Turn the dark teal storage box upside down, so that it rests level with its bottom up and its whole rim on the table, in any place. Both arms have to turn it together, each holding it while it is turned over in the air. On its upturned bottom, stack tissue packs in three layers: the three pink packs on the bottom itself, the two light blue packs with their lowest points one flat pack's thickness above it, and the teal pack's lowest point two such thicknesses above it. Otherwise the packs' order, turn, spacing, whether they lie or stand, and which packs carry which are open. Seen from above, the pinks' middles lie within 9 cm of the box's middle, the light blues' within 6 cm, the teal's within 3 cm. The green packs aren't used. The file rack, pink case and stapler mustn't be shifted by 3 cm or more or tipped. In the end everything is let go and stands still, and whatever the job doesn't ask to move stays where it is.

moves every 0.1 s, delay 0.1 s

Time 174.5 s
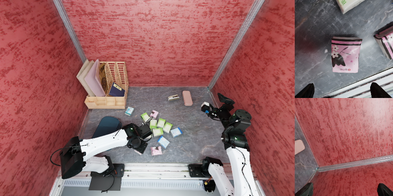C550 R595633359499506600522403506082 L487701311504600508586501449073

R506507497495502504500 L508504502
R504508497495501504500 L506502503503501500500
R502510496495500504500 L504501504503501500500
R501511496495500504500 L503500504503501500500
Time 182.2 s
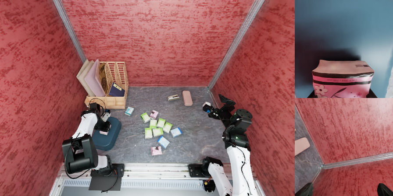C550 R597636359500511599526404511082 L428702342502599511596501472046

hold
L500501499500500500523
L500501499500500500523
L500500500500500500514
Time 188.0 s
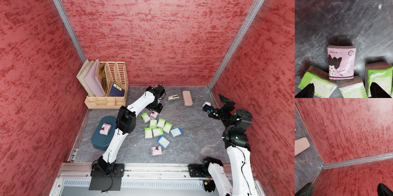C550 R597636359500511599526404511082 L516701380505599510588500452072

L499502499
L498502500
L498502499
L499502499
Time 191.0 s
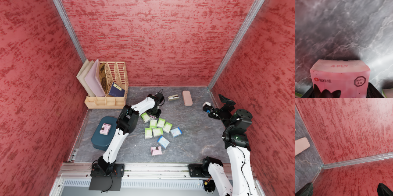C550 R597636359500511599526404511082 L516719380503599510586502449057

L501471500500500499491
L492454502500499499491
L482442505501498500491
L466452504500497500491
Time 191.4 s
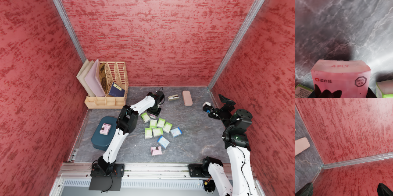C550 R597636359500511599526404511082 L516714381504599510586502449045

L456460503500497500491
L452466502501497500495
L466471500502498499495
L469473499502499499495
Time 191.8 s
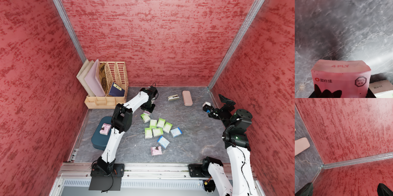C550 R597636359500511599526404511082 L500707384501600507589502454044

L468474498503499498506
L463473498504499498500
L471473500505499497500
L470471503506498497500
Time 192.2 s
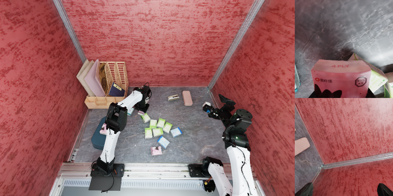C550 R597636359500511599526404511082 L491706382500600505590502456044

L470473500506498497500
L464474495505498498500
L472475497505498498500
L471474497505498498500
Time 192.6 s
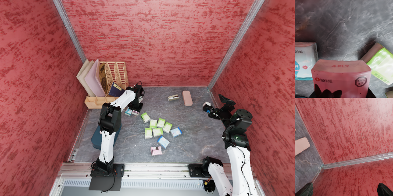C550 R597636359500511599526404511082 L477703382500600505592502460044

L470475494505499498500
L463476488505498498500
L471476492505498498500
L472475492506498498500
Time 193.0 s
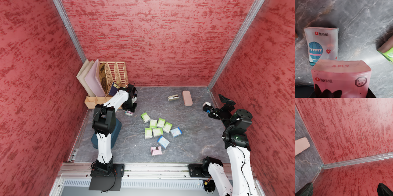C550 R597636359500511599526404511082 L468702379501600505593501463044

L473477489506499498500
L467478482504499498500
L474479487504499499500
L473478488505499499500
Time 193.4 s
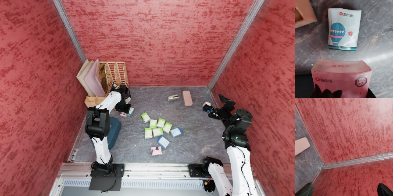C550 R597636359500511599526404511082 L457699375501600506594501466044

L473480482504499499500
L468480476504499499500
L475480483504499499500
L475480482505499499500
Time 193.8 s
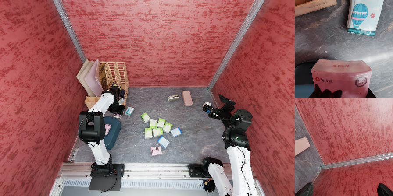C550 R597636359500511599526404511082 L447697370501600507595501470044

L476482478504499499500
L473483473503499499500
L477482480503499500500
L485493486503500500500
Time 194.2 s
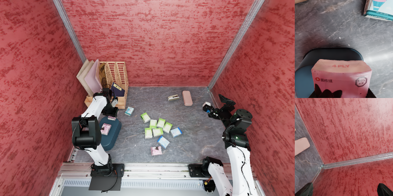C550 R597636359500511599526404511082 L437694365501600508596501473044

L494504490
L496510492
L496506498504502499500
L495502502506501500500
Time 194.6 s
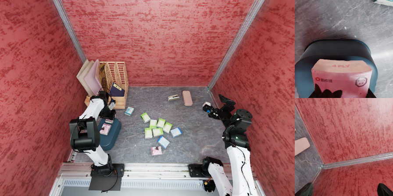C550 R597636359500511599526404511082 L434698360501600506596500473044

L496500503506501500500
L498499502505501500500
L498498502505500500500
L498499502504500499500
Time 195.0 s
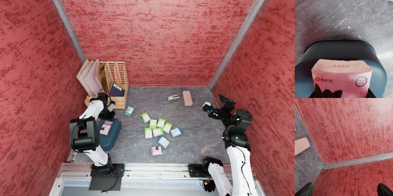C550 R597636359500511599526404511082 L432702360501600507596501472044

L498500501504500499500
L498497501504500499500
L500496501503500500500
L500495500
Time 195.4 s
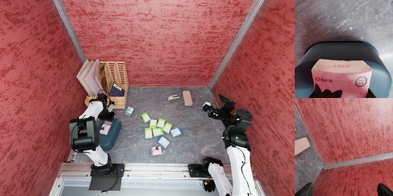C550 R597636359500511599526404511082 L432703361502600508596501472044

L500495500
L500495500
L500495500
L500495500
L500495500
L500495500
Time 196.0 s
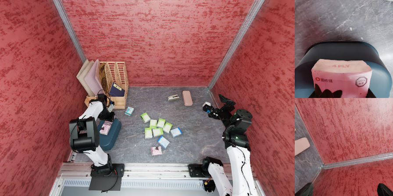C550 R597636359500511599526404511082 L432703361502600509596501472044

L500496500
L500497500
hold
hold
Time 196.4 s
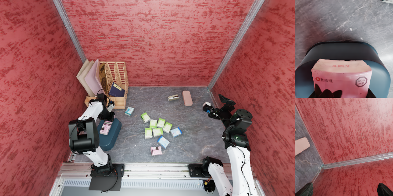C550 R597636359500511599526404511082 L432702361502599511596501472044

hold
L500500500500500500526
L500500500500500500526
L500500500500500500515
hold
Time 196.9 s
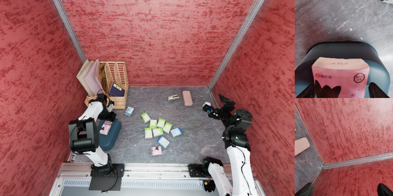C550 R597636359500511599526404511082 L432702361502599511596501472069

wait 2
L500487500
L500474500
L507459497500503500500
L513450493501506500500
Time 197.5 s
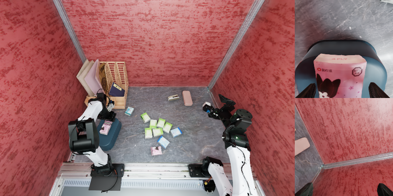C550 R597636359500511599526404511082 L432698361502599510596501472069

L525466482499511500500
L535486474497515500500
L539503471495517500500
L538512470495517500500
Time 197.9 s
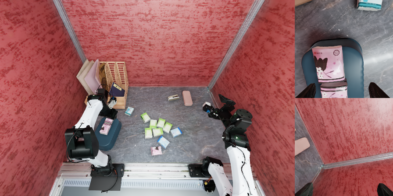C550 R597636359500511599526404511082 L439687357502599514593503462069

L537512473496517500500
L536509476498517500500
L536507478500517500500
L536508479500517499500
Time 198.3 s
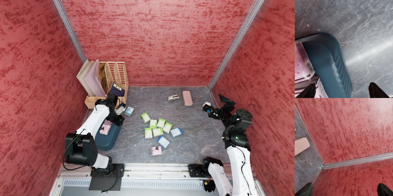C550 R597636359500511599526404511082 L452690348504599509584502446069

L536508480500516499500
L537508481500516499500
L538509481501516499500
L535508483501514499500
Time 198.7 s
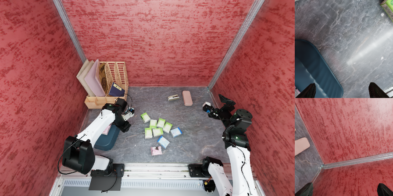C550 R597636359500511599526404511082 L465692338506599508569501428069

L535508483501513499500
L536508483501512500500
L534508483500512500500
L534508483500512500500
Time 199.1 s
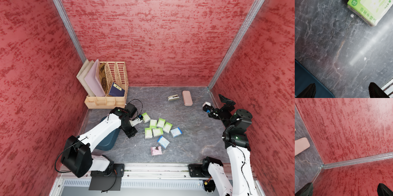C550 R597636359500511599526404511082 L475694332508599507557501418069

L534509483500512500500
L534511483500512500500
L535514482499512501500
L535515482499512501500
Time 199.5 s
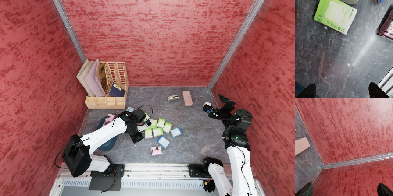C550 R597636359500511599526404511082 L486694325510599507543502410069

L537514481499513501500
L539513481500514501500
L540511483500514501500
L540508486501513500500
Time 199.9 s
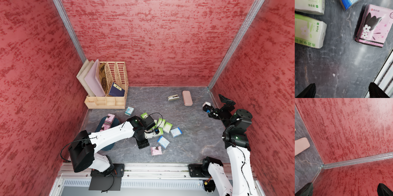C550 R597636359500511599526404511082 L496698317509600503526501403069

L532505493501508499500
L527504494501507498500
L524504494501506499500
L524505493500506499500
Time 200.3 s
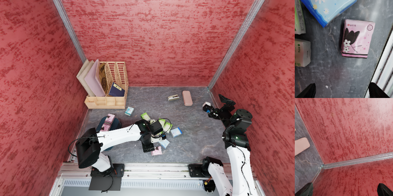C550 R597636359500511599526404511082 L504700312510599503515501401069

L523505494500506500500
L520505497500505500500
L518504497500504500500
L516504497500504499500
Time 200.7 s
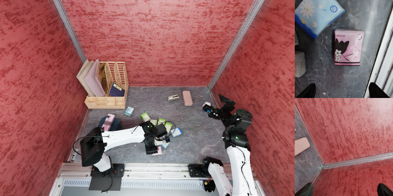C550 R597636359500511599526404511082 L509700310510599502509501400069

L515505497500504499500
L515505497500504500500
L516505497500504500500
L514504498500503500500
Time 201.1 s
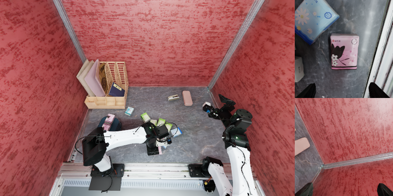C550 R597636359500511599526404511082 L511701308510599502506501400069

L510503499
L508503501
L508503501
L508503501
L507504501
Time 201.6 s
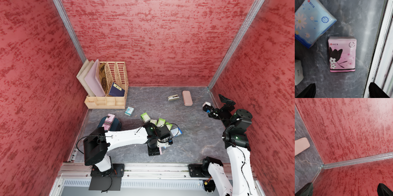C550 R597636359500511599526404511082 L512701308511599502505501400069

L506504501
L503502500
L503500500
hold
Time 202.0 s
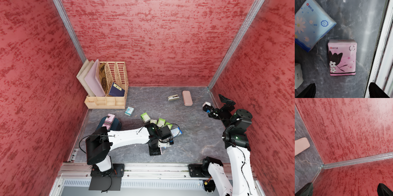C550 R597636359500511599526404511082 L514702308510599502504501400069

hold
hold
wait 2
L502515501
L504530502
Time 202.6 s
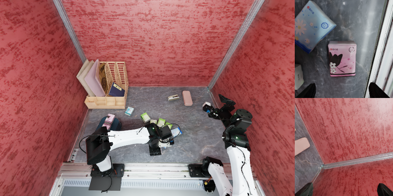C550 R597636359500511599526404511082 L514702308511599502504501400069

L503530501
L501537500
L504538500
L504530500
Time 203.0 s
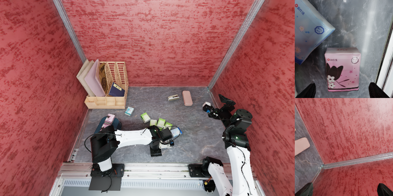C550 R597636359500511599526404511082 L516712309510599502504501400069

L502523500
L502515500
L500510500
L496509498
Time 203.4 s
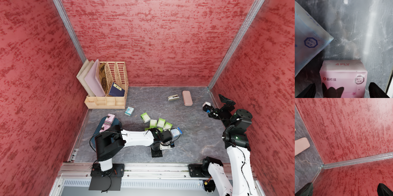C550 R597636359500511599526404511082 L518717309511599502503502400069

L494507498
L494506497
L493506497499499502495
L494505498499499502495
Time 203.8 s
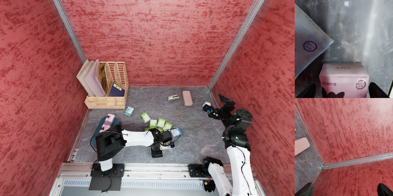C550 R597636359500511599526404511082 L517718309512599502503502400067

L496503499500499501491
L498502499500499500491
L499501500500499500491
L500499500500499500491
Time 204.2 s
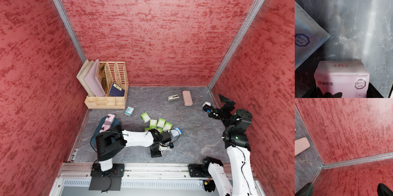C550 R597636359500511599526404511082 L516719309511599502503501400056

L501486501500500500491
L501474501500500500491
L496456504500498500491
L491441507501495498491
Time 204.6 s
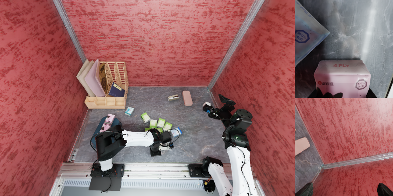C550 R597636359500511599526404511082 L516718308509600501504501400045

L478447513501490498491
L465461518501486499495
L455477521499483502495
L451486519499483503495
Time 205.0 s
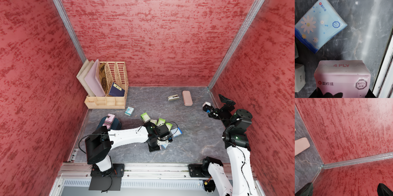C550 R597636359500511599526404511082 L510703314512599504515502401044

L451488516499483502506
L455486515500484501500
L456485514500483500500
L456485513500483500500
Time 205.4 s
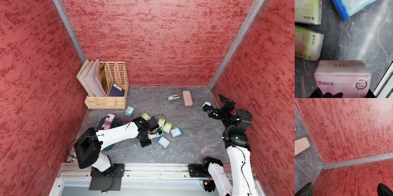C550 R597636359500511599526404511082 L497700320510599505533501406044

L456487511499484500500
L454487509499484500500
L454487507500484501500
L456488504500485501500
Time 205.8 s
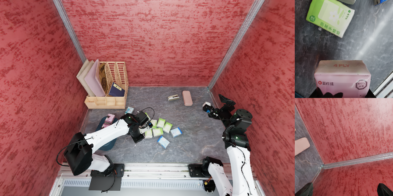C550 R597636359500511599526404511082 L485698325509599507549501413044

L456488502499485501500
L454488501499485501500
L458490499499487501500
L458490495499488500500
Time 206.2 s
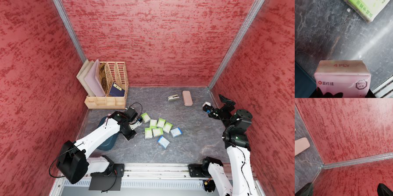C550 R597636359500511599526404511082 L470694329507599509567502426044

L457490493499488500500
L464491493499490500500
L465490490499490500500
L464490489498489499500
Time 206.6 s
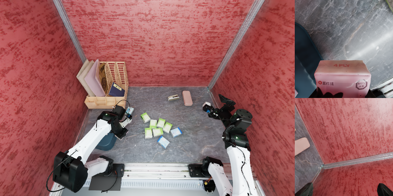C550 R597636359500511599526404511082 L459692329505599511577503437044

L471492489498492499500
L470492487499492499500
L470491485499492499500
L464490483500489498500
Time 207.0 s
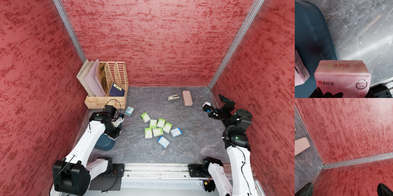C550 R597636359500511599526404511082 L448690328503599511585503448044

L463490482499489498500
L467492482499491498500
L470493482499492498500
L472502484501493498500
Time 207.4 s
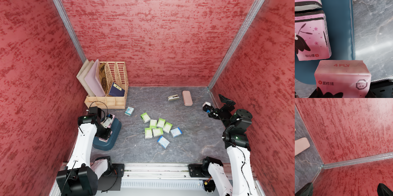C550 R597636359500511599526404511082 L433689324501600509594502467044

L475509487502494498500
L486510491502498498500
L493513500503502499500
L496514507504504499500
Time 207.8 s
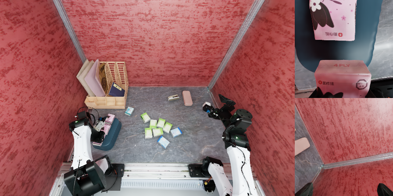C550 R597636359500511599526404511082 L425692320500600508597502475044

L496516509504503499500
L496515509503502499500
L496511509504501499500
L497508508504501499500
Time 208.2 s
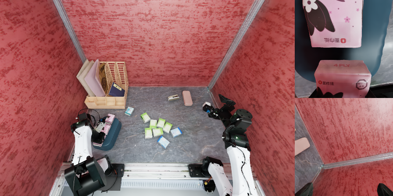C550 R597636359500511599526404511082 L424698321501600508596501473044

L497507507504501499500
L498507507503502499500
L499507506503501499500
L499507505503501498500
